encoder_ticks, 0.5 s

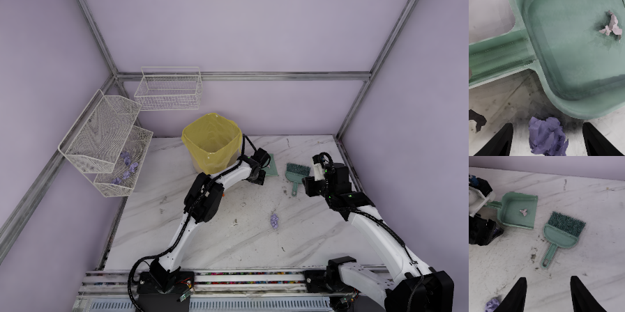R joints 9 61 46 -27 -1 0, 325 -247 188, 74 13 -66, 17 -99 0, 44. L joints -40 141 117 -44 -10 -21, 447 -38 19, 38 -11 -92, -30 -95 -1, 68. Camera -127 61 904, 63 -1 -78, -1 -100 0
2152,2742,2574,1744,2040,2044,44,1590,3648,3374,1542,1937,1808,68

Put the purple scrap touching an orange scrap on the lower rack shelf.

2152,2742,2574,1744,2040,2044,55,1590,3642,3358,1551,1937,1808,10
